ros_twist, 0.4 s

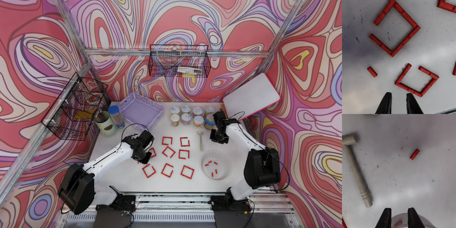R 326 -274 103, 18 -8 -98, -32 -95 2, 18. L 211 170 86, 12 -4 -99, -39 -92 0, 19. Camera -101 17 896, 63 0 -78, 0 -100 1

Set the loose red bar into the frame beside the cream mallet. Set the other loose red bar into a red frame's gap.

right_twist: {linear: {x: 0.058, y: -0.052, z: -0.052}, angular: {x: -0.01, y: -0.04, z: -0.55}}
right_gripper: {position: 0.019}
left_twist: {linear: {x: 0.008, y: 0.064, z: -0.055}, angular: {x: 0.00, y: 0.04, z: 0.52}}
left_gripper: {position: 0.019}
